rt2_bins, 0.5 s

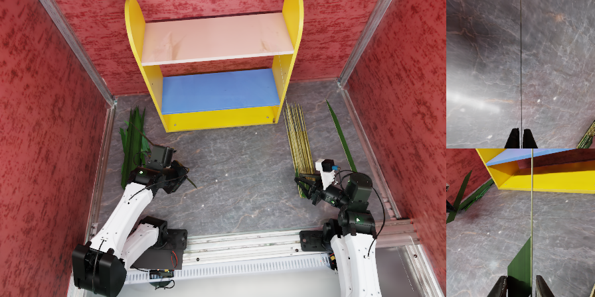R 180 -195 153, 62 72 -30, 63 -69 -35, 21. L 204 217 107, 38 -31 -87, 60 -63 48, 2. Camera -150 47 968, 48 3 -88, 1 -100 -2

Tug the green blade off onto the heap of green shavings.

0 146 92 128 125 123 82 255 140 170 124 146 144 102 255
